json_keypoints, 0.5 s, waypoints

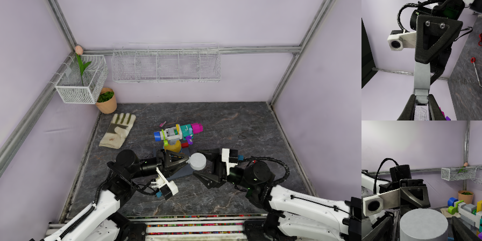R 156 1 332, 24 93 27, 97 -23 -6, 80. L 169 45 329, 15 -98 9, -10 -10 -99, 16. Camera -110 67 878, 63 -2 -77, -2 -100 0
{"right": {"points": [127.3, -110.8, 300.5, 107.8, 12.9, 335.5, 204.8, -10.4, 329.2]}, "left": {"points": [151.1, 163.4, 318.5, 167.4, 43.4, 311.2, 170.8, 47.0, 346.5]}}

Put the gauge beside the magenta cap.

{"right": {"points": [121.6, -109.8, 299.9, 113.2, 13.7, 337.4, 204.8, -15.9, 331.5]}, "left": {"points": [151.2, 163.4, 318.6, 168.1, 44.1, 319.0, 170.1, 46.2, 338.8]}}
